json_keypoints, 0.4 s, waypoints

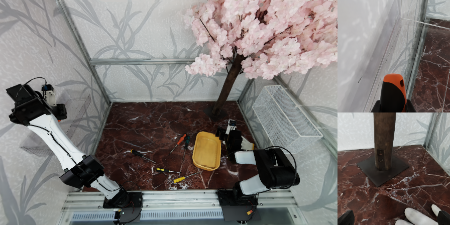R 384 -329 112, 93 -20 -30, -20 -98 3, 94. L 301 572 395, 61 36 -71, 31 -93 -20, 23. Camera -121 63 886, 64 -1 -77, -2 -100 0
{"right": {"points": [272.4, -304.2, 148.8, 395.7, -272.6, 110.7, 372.5, -384.5, 114.0]}, "left": {"points": [227.6, 529.6, 479.5, 307.9, 552.0, 390.6, 294.3, 592.4, 399.1]}}

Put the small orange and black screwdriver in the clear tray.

{"right": {"points": [272.4, -304.3, 148.8, 395.8, -272.6, 110.9, 372.5, -384.5, 114.1]}, "left": {"points": [218.6, 526.1, 480.7, 299.1, 558.2, 396.2, 288.2, 587.9, 403.3]}}
